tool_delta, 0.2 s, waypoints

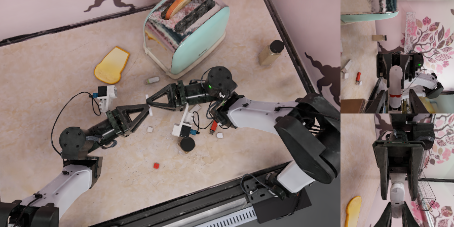R -42 573 164, -98 1 -18, 0 -100 -5, 16. L -61 571 140, 87 -2 50, 0 -100 -3, 33. Camera 750, 1 97 22, 100 -1 0

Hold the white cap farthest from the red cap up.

R496499497501498509484 L492498462503498499501
